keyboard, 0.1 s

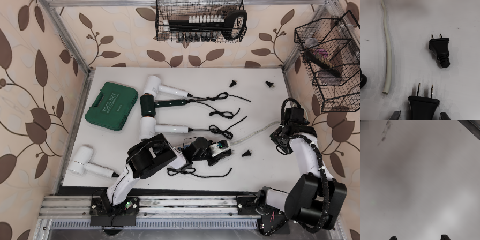R 426 852 337, 26 94 22, 62 1 -79, 33. L 196 930 323, 91 38 19, 20 1 -98, 31. Camera 946, -1 88 47, 100 2 0

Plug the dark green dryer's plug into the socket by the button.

-
